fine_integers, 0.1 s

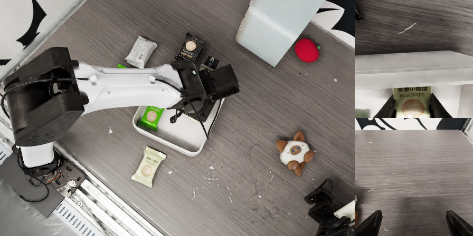R 378 -308 52, 87 -5 -49, -5 -100 2, 85. L 345 109 19, 19 4 -98, 18 -98 0, 38. Camera 145 5 763, 19 15 -97, 62 -79 0
37831,-30780,5239,26739,-468,15682,8540,34455,10901,1889,-30959,-2783,-3020,3826

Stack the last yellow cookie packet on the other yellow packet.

37839,-30781,5249,26731,-473,15683,8540,34172,10798,7108,-30962,-2765,-3018,3614
